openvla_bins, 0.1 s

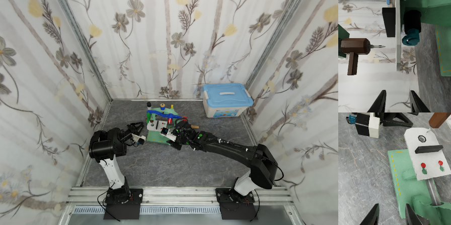R 2 158 816, -61 15 78, 34 -84 42, 34. L -183 84 924, 74 -51 44, -1 64 77, 32. Camera 897, 0 -63 -78

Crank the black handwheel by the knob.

130 128 127 129 127 129 91 128 128 128 128 128 128 86
